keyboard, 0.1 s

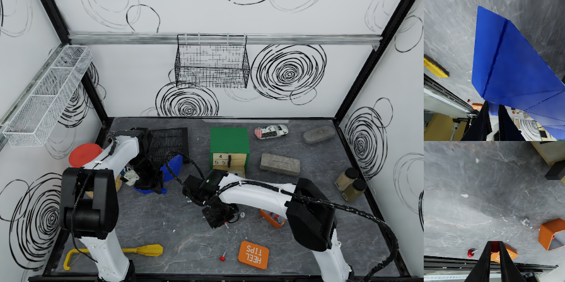R 46 798 323, 17 98 5, 86 -17 49, 15. L -179 760 417, 28 95 -13, 22 6 97, 16. Camera 861, 1 76 64, 100 -1 0

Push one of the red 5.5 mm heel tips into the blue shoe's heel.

R> a7 r5 w2 i5 e3 j3 x15 L> x16
